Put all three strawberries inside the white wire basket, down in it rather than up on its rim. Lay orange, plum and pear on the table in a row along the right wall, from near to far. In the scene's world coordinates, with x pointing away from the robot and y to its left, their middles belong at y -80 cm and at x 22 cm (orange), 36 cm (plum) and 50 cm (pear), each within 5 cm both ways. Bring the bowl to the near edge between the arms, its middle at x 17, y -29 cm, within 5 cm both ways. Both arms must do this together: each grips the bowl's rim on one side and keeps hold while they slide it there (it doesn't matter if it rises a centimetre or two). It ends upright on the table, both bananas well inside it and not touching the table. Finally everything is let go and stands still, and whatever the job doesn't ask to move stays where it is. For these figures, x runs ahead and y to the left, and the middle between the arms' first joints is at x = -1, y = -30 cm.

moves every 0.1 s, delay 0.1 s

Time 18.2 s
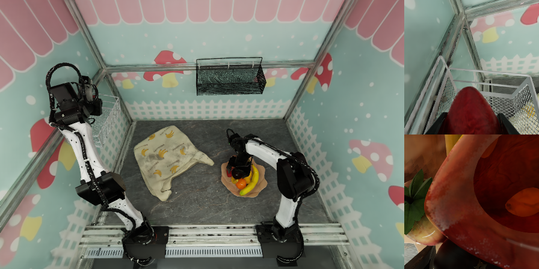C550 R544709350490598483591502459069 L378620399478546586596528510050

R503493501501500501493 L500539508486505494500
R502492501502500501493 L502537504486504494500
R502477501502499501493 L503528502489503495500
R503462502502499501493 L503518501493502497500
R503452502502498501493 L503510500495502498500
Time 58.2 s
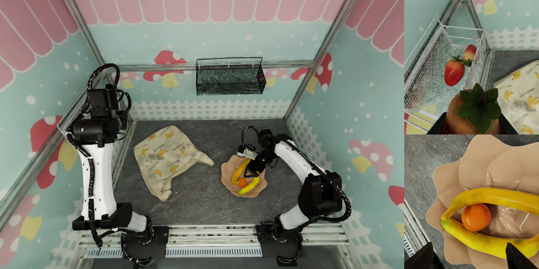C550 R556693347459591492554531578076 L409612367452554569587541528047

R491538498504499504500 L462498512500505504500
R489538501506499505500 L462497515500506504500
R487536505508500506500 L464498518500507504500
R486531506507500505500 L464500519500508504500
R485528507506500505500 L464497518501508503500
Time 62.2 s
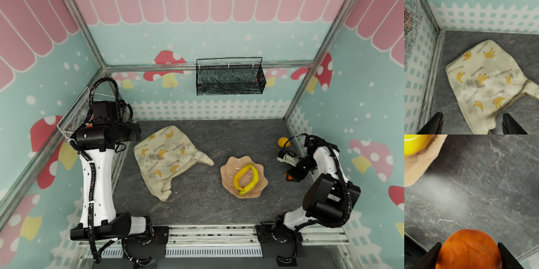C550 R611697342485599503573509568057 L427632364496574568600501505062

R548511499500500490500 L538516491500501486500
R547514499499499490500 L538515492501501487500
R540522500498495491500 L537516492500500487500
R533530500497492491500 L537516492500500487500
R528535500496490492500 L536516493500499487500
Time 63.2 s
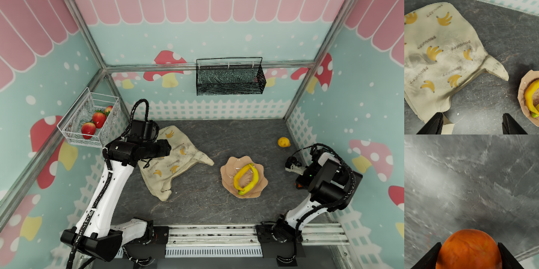C550 R630719341497600496569505572057 L457652355523580555596473499062

R510505501501498496500 L535517494497497489500
R508502499500499497522 L535518494497497489495
R506501497499499498522 L535519494497497489495
R505500497499499498513 L535521494496496490500
R505492496 L536521494495496490500
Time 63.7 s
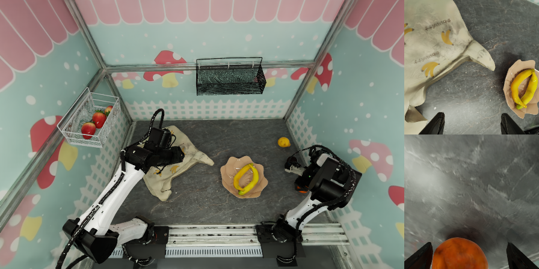C550 R632722342499600497568503573077 L472662351532582548593463501058

R504484496 L536522496494496490500
R504477496 L536525497493496491500
R500464499500503501500 L536527496492496492495
R496453502502506503500 L537526494492496492495
R491447501502509505500 L536525494492496492494
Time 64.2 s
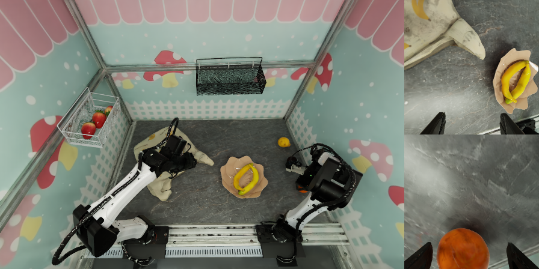C550 R632718342498600496568504573077 L486673348539584538590456506056

R481449502502514509500 L536526494492495492493
R473453502501518513500 L536526494492495493495
R462463506498519517495 L536527493491496493495
R456469509496519518495 L536527493491496493500
R450478514494517519493 L536527493491496493495
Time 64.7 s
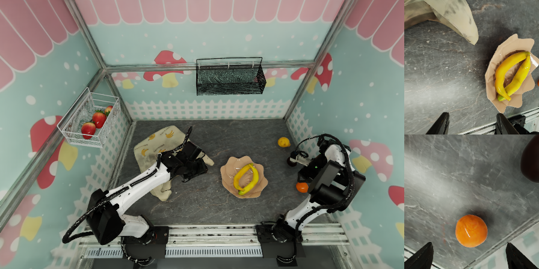C550 R628702345489599500579509561075 L500684344544585528586451513048

R449487516492517519493 L537527492491496493500
R450493517490516519493 L537527492491497493495
R452494518489516518493 L536527492491497493500
R453493519490515517493 L528521494493497494500
R456493518491514516493 L520514495495497495500
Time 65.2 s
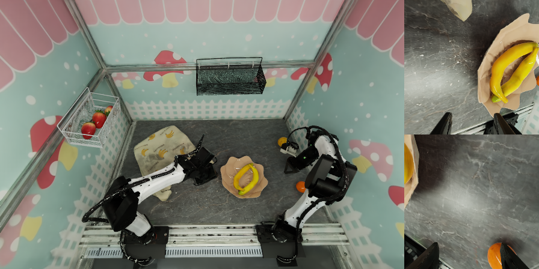C550 R611700353469595494583530547062 L513695341548586518583449521043

R466492512492512513493 L512506497497497496500
R471492510493511512493 L506503498498498497500
R475492509494509510493 L503504497
R476492509495508509493 L501504497
R478493509495506508493 L500505497
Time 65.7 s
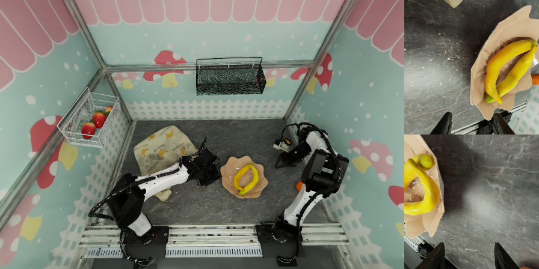C550 R600700358456589491583544535050 L517697341552584516580446524043

R481492507496506508495 L500505497
R487493505497505506500 L499505497
R488493504497504506495 L500503498
R488493504497503505500 L500502500
R486493505497503505500
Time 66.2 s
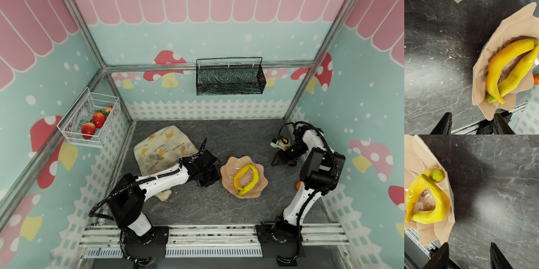C550 R595700361451587490582550529041 L517698340552584515580446525042

R485493505497503505500
R487493504497503505500
R491493503498503504500
R494494501498502504500
R495494501499501503500
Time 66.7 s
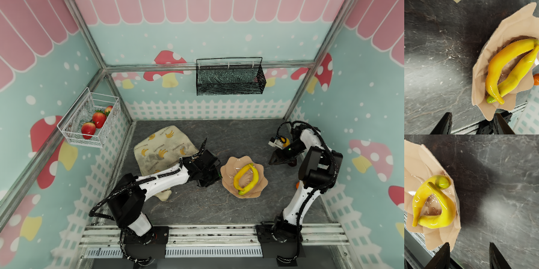C550 R593700362448585490581552526040 L518698340552584515580446525042

R495494500499501503500
R495494500
R496494500
R497496500
R498498500
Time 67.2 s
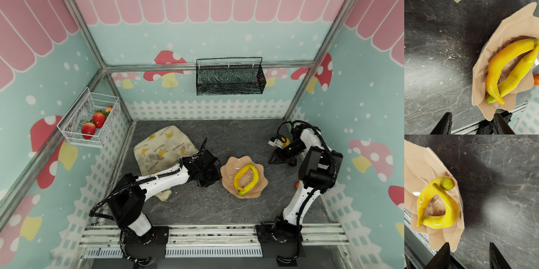C550 R592699362446584490580554525040 L518698340552584515580446525042

hold
hold
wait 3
R497504501501498500500 L501500497500498500500
R493508501502497500500 L502501495500496500500
R484518502503494501495 L505505488501491501500
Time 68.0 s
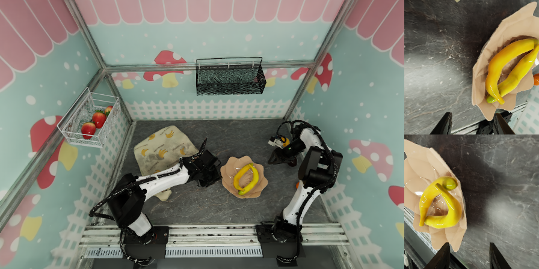C550 R591698362446583489580555525040 L518698339552584515580446526042

R477528502505491502495 L507508484501487501500
R475534502505492501500 L512516490501487500495
R477536503506493501500 L516520501502487498495
R484530504506496500500 L520528513503490498493
R490524505505499500500 L521535516502493499495
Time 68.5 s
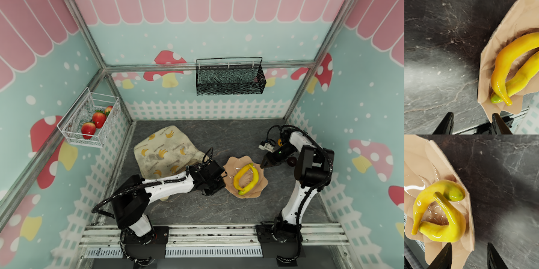C550 R581708361445582485576556533036 L523705333549585519579448533038

R496515505504501500500 L516524513502495499500
R499510505503501500500 L511509510503497497500
R500507503 L508497508504498496500
R500506501502500500495 L505496506503498498495
R500505500501500500495 L502499504502499499495
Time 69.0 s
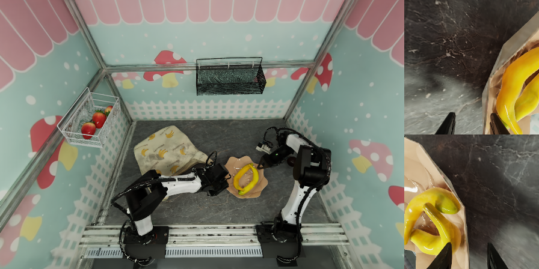C550 R580711362446583487576555536034 L527713337548585521577447536034

R500505499501500500492 L500500502501499500492
R500503499501500500492 L500500502501499500492
R500502499501500500492 L500500502501499500492
R500500500501500500492 L500500502501499500492
R500499501501500500492 L500500502501499500492
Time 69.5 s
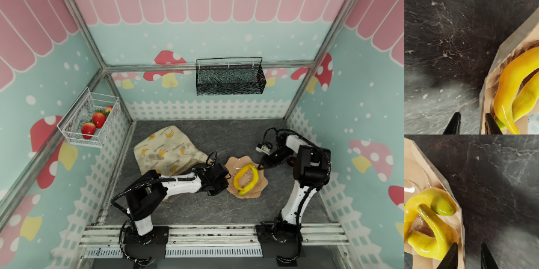C550 R579713362445583488575555536021 L528713337549584522576446536023

R500498501500500500492 L499500501501499501492
R500498500500500500493 L499501501501500501492
R501498500500500500494 L500501500500500500493
R501499500500500499495 L499501500500500501494
R502499501500500499495 L498502499499500501495
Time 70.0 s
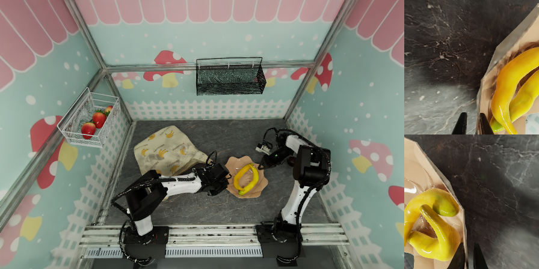C550 R579713362444582488575556535007 L528712338550584524575445536010

R503500501501500498495 L497503498499500502495
R504501502 L497503498499500502495
R504501502501499497500 L496503498
R504501502501499497500 L496503498
R504501502501500498506 L497503498
R500501500 L493503496499500502506
R496501499 L490502495
R486500494 L480502490
R475500489 L469502485
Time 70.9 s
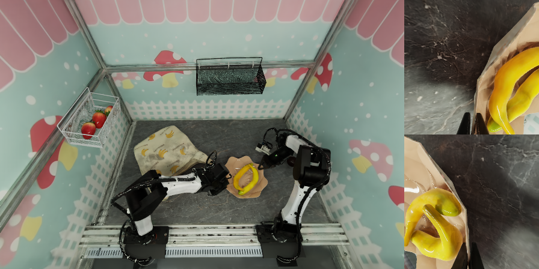C550 R578712362443582488574557535003 L528712338550583524575444536004

R465501484 L458501480
R460500482 L454501479
R460500482 L454501478
R460499483 L454501479
R460500483 L454501480
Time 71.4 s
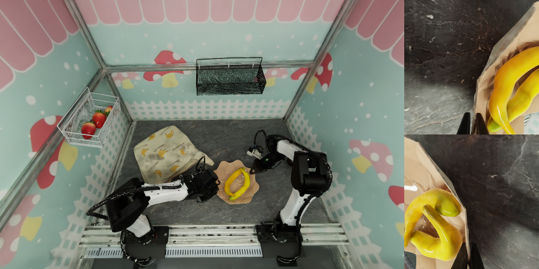C550 R564712355445582487575556536004 L514712330550583524575444537004

R460500483 L454500480
R460500483 L454501479
R461500483 L454501479
R463501484 L457502481
R475501489 L469501486
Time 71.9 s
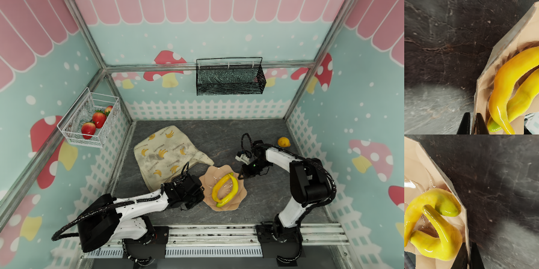C550 R547712347445582486574556536004 L497712322550583524575445537004

R480501491 L474502488
R483501491 L476502489
R483501490 L476502489
R485501491 L478502489
R489501493 L482503491
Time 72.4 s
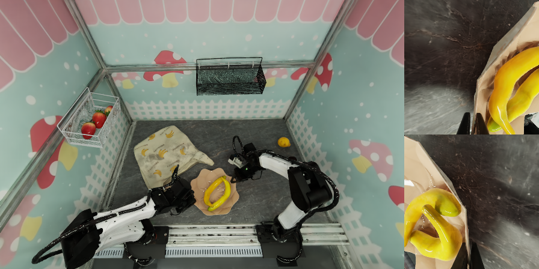C550 R537712343444582487574556536004 L488712318550583524575445537004

R493502494 L485503492
R494502494 L487502493
R496502495 L489502494
R496502495 L489503493
R497502495 L489503493
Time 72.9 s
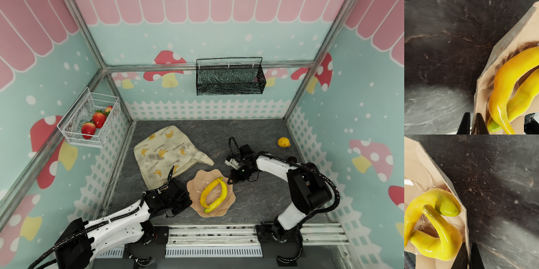C550 R533712341444582487574557536004 L484712316549584524575445537004

R497502494 L490503493
R499502496 L492503494
R502502497 L494502496
R503502498 L496502497
R503502498 L496502497
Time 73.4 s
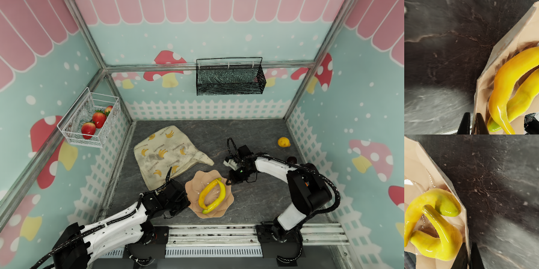C550 R531712340444582487574557536004 L482712315549583524575445537004

R503502498 L496502497
R503502498 L496502497
R503502498 L497502497
R504502499 L497502497
R503502499 L498502498
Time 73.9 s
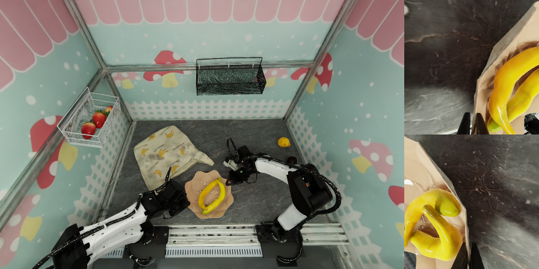C550 R531712339444582487574557535004 L481712315550583524575445536004

R503502500 L498502499
R503502500 L498502499
R503502500 L498502499
R503502500 L498502499
R503502500 L498502499
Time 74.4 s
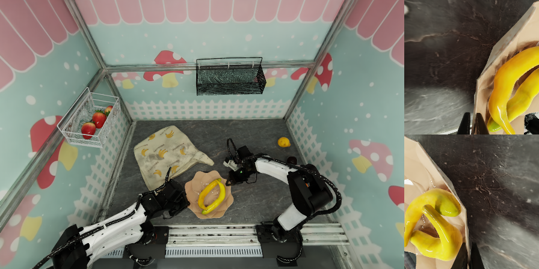C550 R531712339444582487575557535004 L481712315550583524575445536004

R503502500 L499502499
R503502500 L499502499
R502502501 L499502499
R502502501 L499502499
R502502501 L499502499
R502501501 L499502499
R502501501 L498502499
R502501501 L498502499
R502501501 L498501500
R502501501 L499502499
R502501501 L499502499
R502501501501500499532 L499501499500500501532
R502501501501500499532 L498501500500499500532
R498499499499500501520 L501498502500499499521
R491495495497499505500 L508492506502500496500
R491494495497499506500 L508492505502500496500
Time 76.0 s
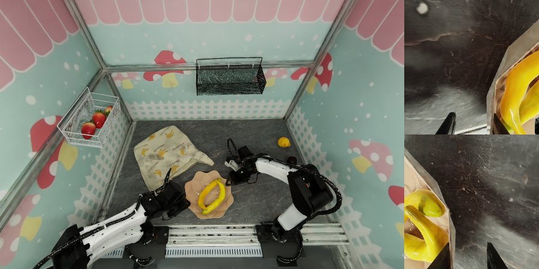C550 R534714341450586490578550537035 L479715313546586522578449537035

R491494496497499506500 L508491505502500495500
R494491497497500505500 L505488503502500496500
R496487497497500505500 L503486502502500496500
R508469501498500505500 L493467497502500496500
R518451506499500505500 L484449493502500496500
R520440509501499505500 L483440492502501496500
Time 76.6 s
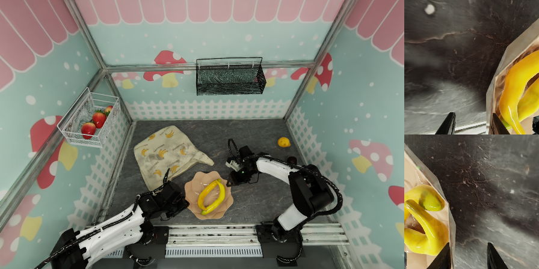C550 R536712340449585488578551535036 L477711313546586523577448537035

R516441503500497505500 L484443490
R507462493498496504500 L490467490498503500500
R501480489495497503500 L495484491497503500500
R497491490496497503500 L501492495499503499500
R495492495498498504500 L504491499501502497500
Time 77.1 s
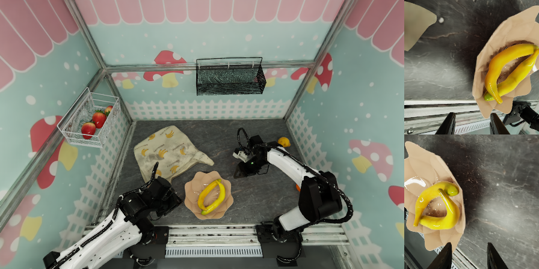C550 R543697343449585490578551536036 L470697310546586523577448537035

R494491500500499504500 L507488503502501495500
R493491501500499505500 L508487505503501495500
R493492502501499504500 L508487505503501495500
R495494502501499503500 L507490505503500496500
R497497501 L505494504502500497500
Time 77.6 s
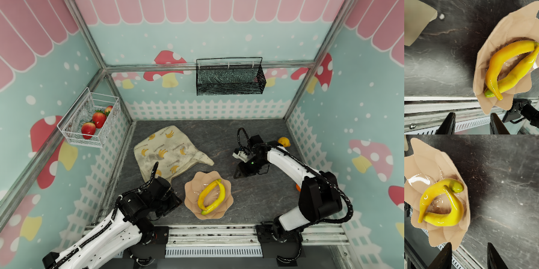C550 R542695342447584488576553536036 L471695310547585522577448537035

R498499500 L503497503
L502498502
L501499501
hold
hold
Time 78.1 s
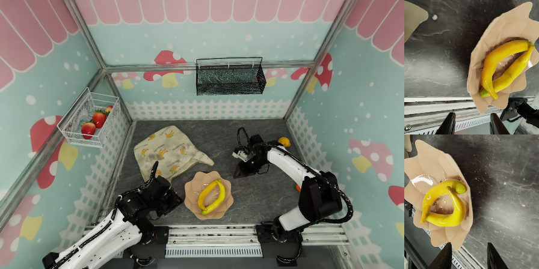C550 R541695342446583488576554536036 L472694310549584523576446536035

hold
hold
hold
hold
hold
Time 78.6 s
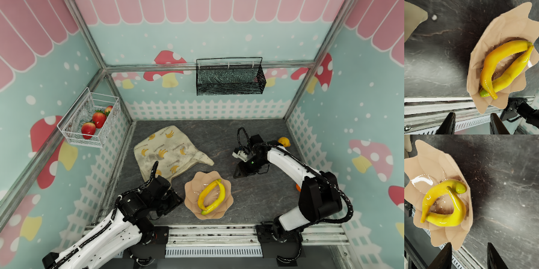C550 R541695342446583488576554536036 L472694310549584523576445536035

hold
hold
hold
hold
hold
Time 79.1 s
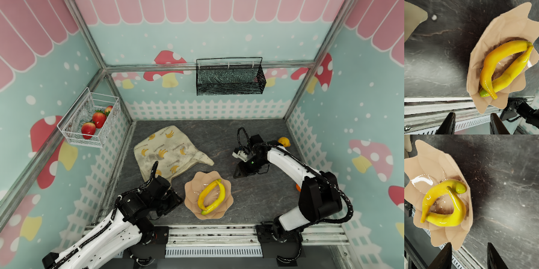C550 R541695342446583488576554536036 L472694310549584524576445536035

hold
hold
hold
hold
hold
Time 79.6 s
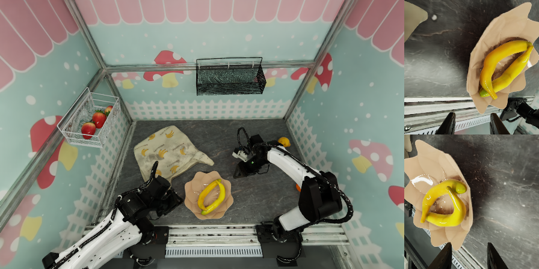C550 R541695342446583488576554536036 L472694310549584524576445536035

done
